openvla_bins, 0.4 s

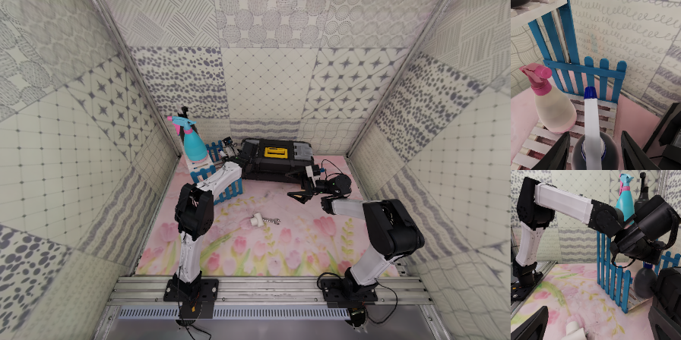R 140 58 671, -100 -8 -5, 3 -76 65, 93. L -145 -68 832, -61 -29 74, 76 -48 44, 49. Camera 801, 0 -64 -77

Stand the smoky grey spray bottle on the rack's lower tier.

128 128 128 128 128 128 255 146 133 106 128 127 128 136
